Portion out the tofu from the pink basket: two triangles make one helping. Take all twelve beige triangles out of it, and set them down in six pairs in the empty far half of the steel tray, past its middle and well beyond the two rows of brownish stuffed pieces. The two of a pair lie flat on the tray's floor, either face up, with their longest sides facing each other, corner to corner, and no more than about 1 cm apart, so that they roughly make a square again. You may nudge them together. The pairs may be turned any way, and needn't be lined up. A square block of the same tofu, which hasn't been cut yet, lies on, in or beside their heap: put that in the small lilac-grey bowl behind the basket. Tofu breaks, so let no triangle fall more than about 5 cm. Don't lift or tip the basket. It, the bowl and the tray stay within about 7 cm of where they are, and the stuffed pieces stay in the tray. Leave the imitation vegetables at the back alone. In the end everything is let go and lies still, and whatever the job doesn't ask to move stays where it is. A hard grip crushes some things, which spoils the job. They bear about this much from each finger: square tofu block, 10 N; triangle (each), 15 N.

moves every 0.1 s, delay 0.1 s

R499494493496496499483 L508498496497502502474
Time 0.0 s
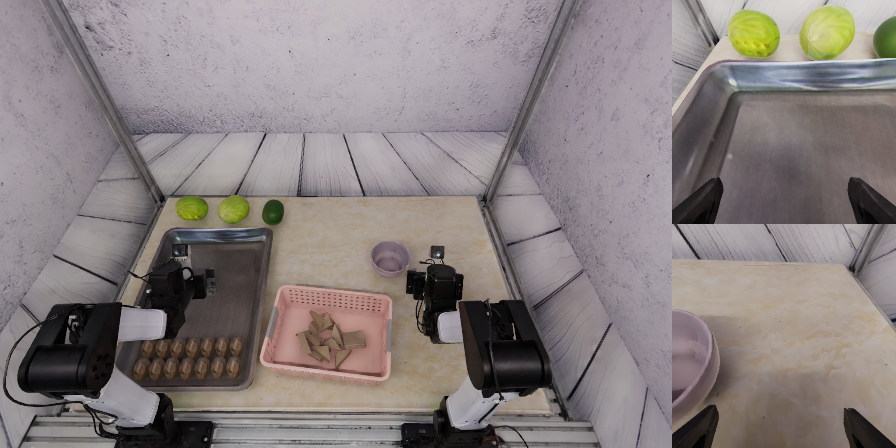C549 R561708389517546587599491486086 L398707388488548587599507510086

R498488487491492498483 L517496491494504503474
R497473471483482496491 L537490481488508506486
R494463460475474495500 L550483474484511510500
R490460449469465495500 L559480469479514512500
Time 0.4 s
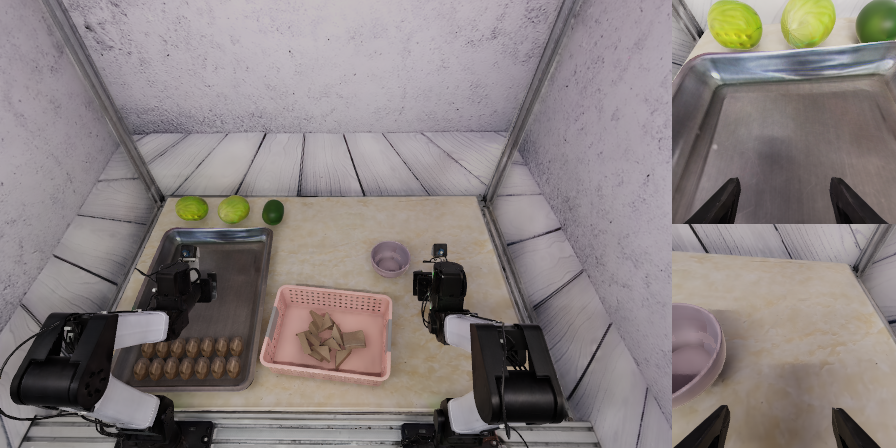C549 R562701385511551585599488494070 L406706384493554584599510502061

R484469438463458496500 L559484464475514514500
R480484427460453498500 L556492458472514514500
R476488420460449502500 L553498452470514515500
R474490428468455505500 L551500450471515514500
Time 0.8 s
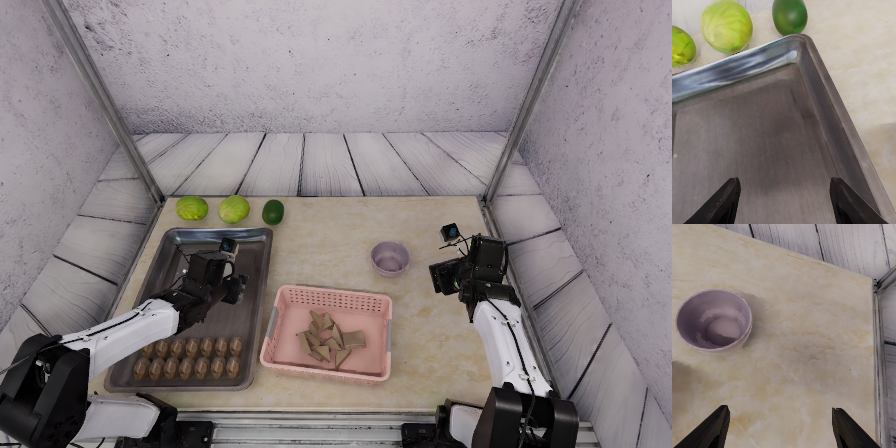C549 R564682374491569572594483528070 L431697376504568574596519477061

R472492439475461508500 L552502451472516513500
R473502453482473508500 L553508452472517512500
R479503468488483507500 L554510452473518511500
R485501479493490505500 L557508452475520508500
